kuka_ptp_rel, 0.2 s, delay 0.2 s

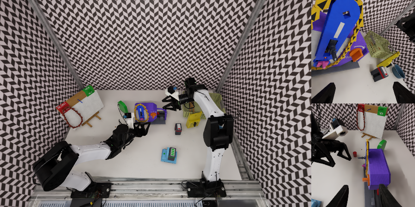R joints 8 115 105 -62 -65 -71, 403 -94 239, 0 92 -40, 100 0 0, 48. L joints -42 85 30 40 -3 -39, 322 32 153, 75 -60 -26, -36 -71 61, 86. Camera -111 -40 878, 63 0 -78, -1 -100 0

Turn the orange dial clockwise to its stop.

R: GRIP(48.0)
L: PTP_REL {A1 -2.50, A2 11.46, A3 12.49, A4 -0.93, A5 -12.92, A6 -10.73}
L: GRIP(86.1)
